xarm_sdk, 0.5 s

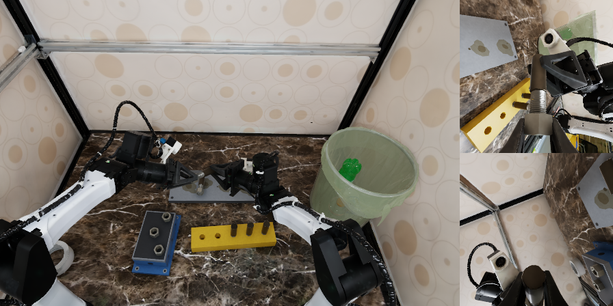R 399 -30 214, 49 84 -22, -39 -1 -92, 21. L 350 37 235, 17 -87 -47, -24 -50 83, 26. Camera -99 -63 881, 65 -2 -76, 1 -100 3
right.set_servo_cartesian([399.3, -30.2, 214.1, -103.5, 18.6, -34.8])
right.set_gripper_position(190)
left.set_servo_cartesian([350.3, 37.0, 234.5, 119.4, -16.9, 2.0])
left.set_gripper_position(232)

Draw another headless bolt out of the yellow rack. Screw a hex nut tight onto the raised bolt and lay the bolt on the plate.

right.set_servo_cartesian([391.3, -24.8, 211.4, -112.3, 21.2, -33.5])
right.set_gripper_position(97)
left.set_servo_cartesian([346.0, 34.2, 231.0, 142.4, -33.9, -15.6])
left.set_gripper_position(138)
